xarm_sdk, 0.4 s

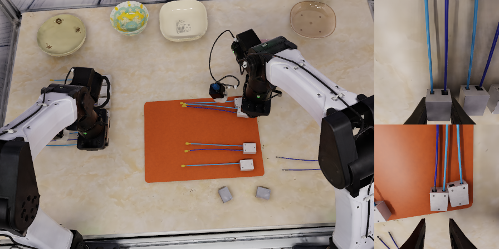R 372 -128 46, -1 -2 -100, 99 -15 -1, 33. L 292 272 20, -1 -1 -100, 100 4 -1, 24. Camera 6 12 853, 37 4 -93, 1 -100 -4
right.set_servo_cartesian([372.2, -128.1, 45.7, -179.5, 1.1, 81.2])
right.set_gripper_position(298)
left.set_servo_cartesian([292.0, 272.4, 20.5, -179.6, 0.7, 92.0])
left.set_gripper_position(219)

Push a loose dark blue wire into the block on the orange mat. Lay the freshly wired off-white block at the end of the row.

right.set_servo_cartesian([372.2, -128.2, 45.7, -179.5, 1.1, 81.2])
right.set_gripper_position(305)
left.set_servo_cartesian([294.0, 273.4, 17.5, -179.8, 0.3, 91.9])
left.set_gripper_position(0)
